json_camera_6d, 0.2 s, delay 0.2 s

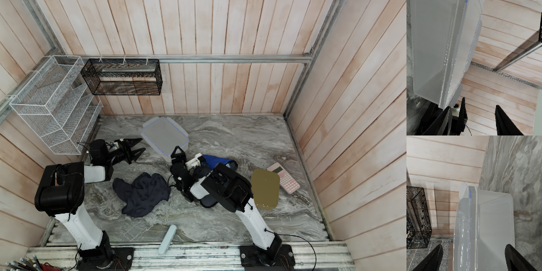R -115 87 975, -17 -66 74, 14 72 68, 71. L -291 42 941, 74 -41 54, -9 -85 -52, 52. Camera 890, 0 -63 -78
{"right": {"position": [-0.115, 0.087, 0.975], "rotation": [0.975, -0.219, 0.031, 0.141, 0.723, 0.677], "gripper": 0.071}, "left": {"position": [-0.291, 0.042, 0.941], "rotation": [-0.669, -0.333, 0.665, -0.094, -0.849, -0.520], "gripper": 0.052}}

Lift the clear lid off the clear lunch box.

{"right": {"position": [-0.116, 0.081, 0.972], "rotation": [0.976, -0.212, 0.045, 0.124, 0.718, 0.685], "gripper": 0.016}, "left": {"position": [-0.299, 0.034, 0.946], "rotation": [-0.629, -0.205, 0.750, -0.273, -0.845, -0.460], "gripper": 0.058}}
